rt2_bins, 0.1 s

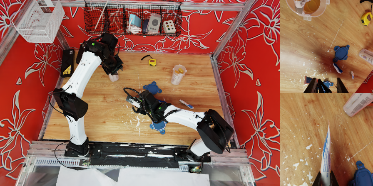R 272 15 91, 51 52 -68, 86 -34 39, 14. L 397 120 228, 23 -28 -93, 52 -77 36, 29. Camera -112 -10 908, 48 1 -88, 4 -100 1

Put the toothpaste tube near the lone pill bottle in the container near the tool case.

0 131 127 130 132 123 121 255 124 124 126 124 132 131 173
